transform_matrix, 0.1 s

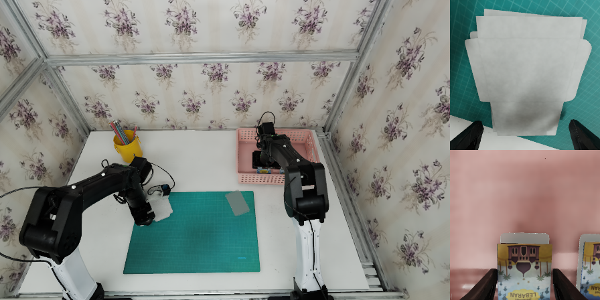R 511 -243 36, 33 -2 -94, -6 -100 0, 56. L 309 219 27, -1 -1 -100, -87 -49 1, 86. Camera -115 -77 881, 64 0 -76, -1 -100 0
right matrix: 0.941 -0.057 0.334 0.511 -0.055 -0.998 -0.017 -0.243 0.335 -0.003 -0.942 0.036; gripper: 0.056
left matrix: 0.487 -0.873 -0.008 0.309 -0.873 -0.487 -0.008 0.219 0.004 0.011 -1.000 0.027; gripper: 0.086

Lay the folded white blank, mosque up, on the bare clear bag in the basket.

right matrix: 0.946 -0.057 0.319 0.511 -0.055 -0.998 -0.015 -0.243 0.319 -0.003 -0.948 0.025; gripper: 0.053
left matrix: 0.490 -0.872 -0.013 0.310 -0.872 -0.490 -0.008 0.218 0.001 0.016 -1.000 0.020; gripper: 0.087
